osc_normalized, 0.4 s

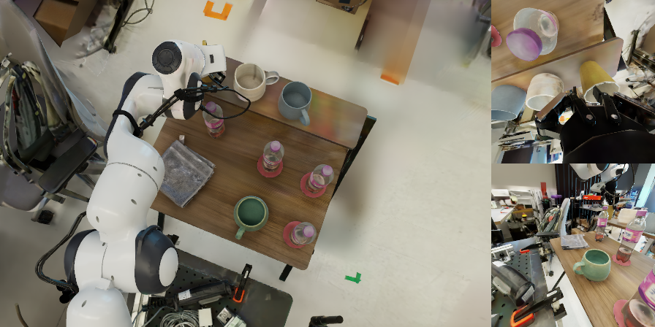R 862 223 221, 46 -3 -89, 26 96 10, 45. Camera 391 -90 1264, 22 10 -97, 40 -91 0

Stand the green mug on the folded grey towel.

[-0.137, -0.060, 0.193, 0.014, 0.006, -0.034, 0.00]
